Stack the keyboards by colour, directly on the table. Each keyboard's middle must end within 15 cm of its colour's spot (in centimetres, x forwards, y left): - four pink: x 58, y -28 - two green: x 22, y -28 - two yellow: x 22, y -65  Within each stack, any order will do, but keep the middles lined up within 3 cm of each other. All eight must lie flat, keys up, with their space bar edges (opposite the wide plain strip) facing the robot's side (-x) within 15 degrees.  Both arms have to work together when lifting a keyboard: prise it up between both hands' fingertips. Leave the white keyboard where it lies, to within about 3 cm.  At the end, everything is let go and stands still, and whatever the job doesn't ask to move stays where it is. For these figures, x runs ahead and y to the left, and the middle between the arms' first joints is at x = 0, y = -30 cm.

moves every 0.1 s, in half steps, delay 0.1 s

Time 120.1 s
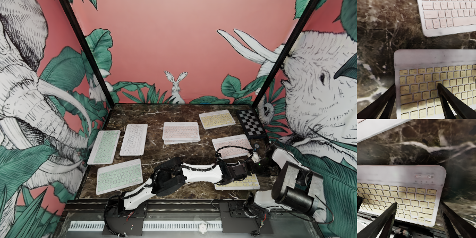C550 R605715327479598499598521499080 L562716328518591539598481501078

R483506494501498510500 L517486504504500486500
R483498496502498508500 L518482505504500486500
R488496497502498508500 L513484506503500488500
R492494497501498506500 L507488504504500490500
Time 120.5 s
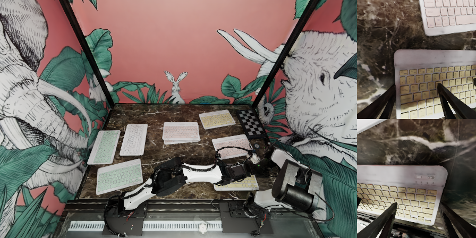C550 R605716327479598498598521499080 L562716328518591539598481501078

R494494498501498506500 L502490504504498490500
R497494498 L497492505503498492500
R500494500502498504500 L492496505502498497500
R500494500 L488498504
R500494500 L488498504
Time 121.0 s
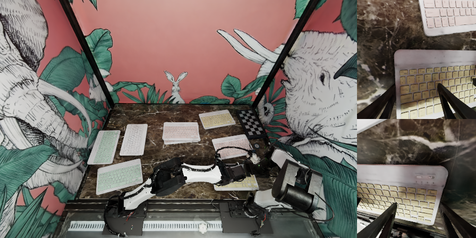C550 R605716327478598498598522499080 L562716328518590539598480501078

R500494500 L488498504
R500494500 L488498504
R500494500 L489498502
R500494500 L489498502
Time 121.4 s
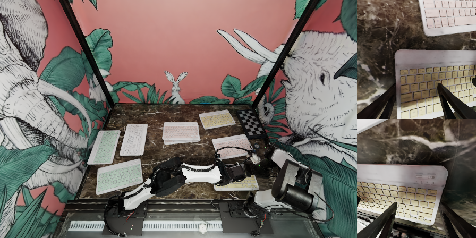C550 R605716327478597498597522500080 L562716328519590539598479501078

R499494502 L489498502
R499494502 L490500501
R500494504 L490500501
R500494504 L491500499
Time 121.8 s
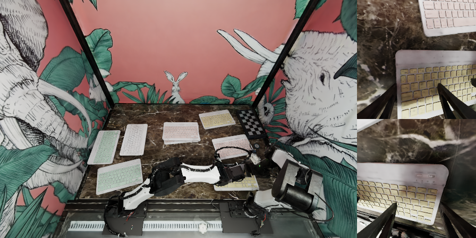C550 R605716326477597498597523500080 L562716328521589540597477501078

R500494504 L493500500
R500496504 L493500500
L493500500
L493500500
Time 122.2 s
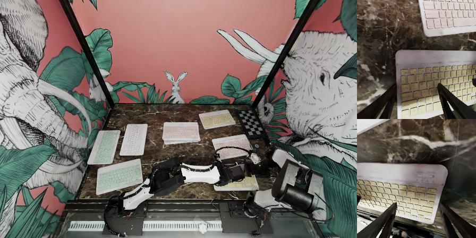C550 R605716327477597498597523500080 L562716328521589540597477501078

L493500500
L496500500
hold
hold
